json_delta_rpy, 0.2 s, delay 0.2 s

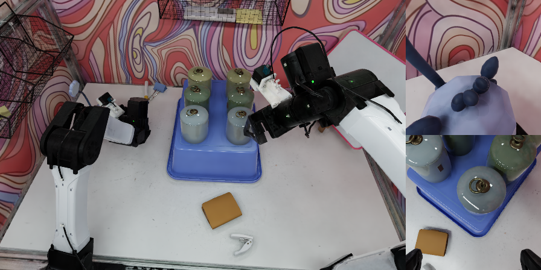R 306 -124 276, 46 35 -82, 61 -79 1, 93. L 488 381 70, 47 85 -23, 87 -49 0, 58. Camera -123 -3 736, 64 4 -77, 6 -100 0

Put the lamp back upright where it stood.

{"right": {"grip": 1.00}, "left": {"position": {"x": 7.2, "y": -1.5, "z": -3.0}, "grip": 0.51}}
